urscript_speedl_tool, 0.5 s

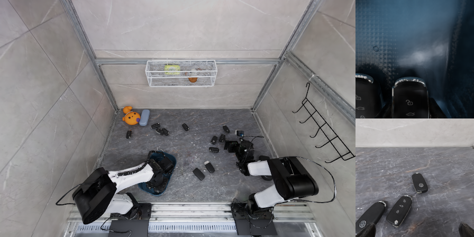R 352 788 496, 1 36 93, 100 -1 -1, 91. L -107 867 239, -1 100 -1, 93 1 -37, 35. Camera 887, 0 76 65, 100 0 0

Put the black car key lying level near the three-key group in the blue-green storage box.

speedl(in_tool([0.000, 0.000, 0.000, 0.00, 0.00, 0.00]), a=5) # right
rq_move(0) # right
speedl(in_tool([0.001, -0.002, 0.000, 0.01, 0.00, 0.00]), a=5) # left
rq_move(210) # left
